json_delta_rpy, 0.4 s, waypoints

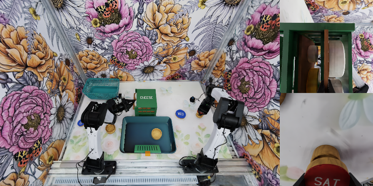R 361 -422 55, -2 0 -100, 78 -63 -2, 57. L 418 97 127, 46 -89 -1, 0 -1 100, 5. Camera -133 47 886, 64 1 -77, -1 -100 -2

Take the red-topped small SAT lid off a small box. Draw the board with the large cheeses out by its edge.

{"right": {"position": {"x": -47.5, "y": 26.0, "z": 28.5}, "rotation": {"roll": -0.1, "pitch": -0.5, "yaw": 0.2}, "grip": 0.50}, "left": {"position": {"x": 0.4, "y": 44.1, "z": 2.9}, "rotation": {"roll": -0.2, "pitch": -0.4, "yaw": 0.6}, "grip": 0.00}}
